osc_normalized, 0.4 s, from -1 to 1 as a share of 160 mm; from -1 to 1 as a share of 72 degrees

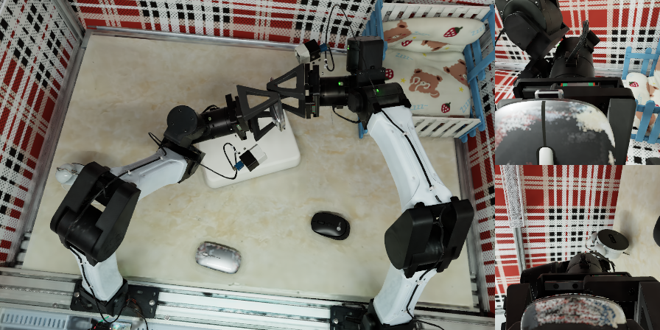R 426 -21 281, -4 98 -19, 5 -19 -98, 55. L 399 -24 272, 27 -94 23, 9 -21 -97, 86. Camera 36 7 919, 34 2 -94, 10 -100 2

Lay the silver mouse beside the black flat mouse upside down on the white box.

[0.002, -0.002, -0.003, 0.001, 0.001, 0.002, 0.67, -0.002, -0.002, 0.000, 0.000, -0.002, 0.000, -1.00]
